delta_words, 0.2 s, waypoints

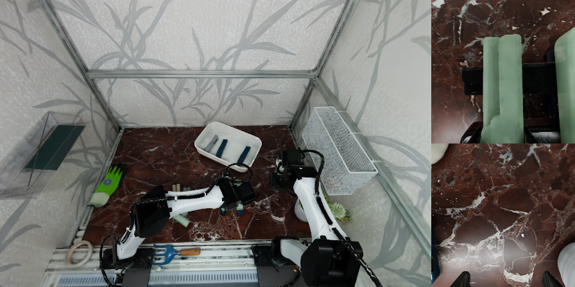R 283 736 364, 3 95 32, 100 0 -8, 57. L 50 811 338, -3 89 46, 100 3 0, 31. Camera 891, 1 78 63, 100 -1 0

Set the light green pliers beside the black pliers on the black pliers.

R right 0 tipaway 0 open 1 L up 5 away 1 tipaway 1 ccw 1 tipright 1 close 31
